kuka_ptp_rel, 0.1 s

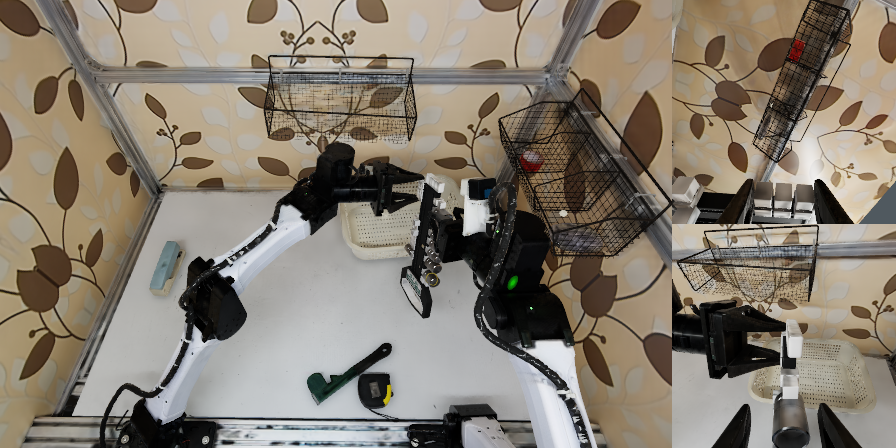R joints 3 53 65 -27 -13 2, 314 -252 379, 92 28 -26, 27 -96 -10, 47. L joints -42 138 140 -10 42 -108, 416 -214 348, 11 -99 -8, 38 -4 92, 40. Camera -116 -59 889, 63 1 -78, 1 -100 -1

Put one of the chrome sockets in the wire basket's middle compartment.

R: PTP_REL {A1 -0.01, A2 0.01, A3 0.09, A4 -0.09, A5 -0.02, A6 -0.01}
R: GRIP(45.7)
L: GRIP(0.0)
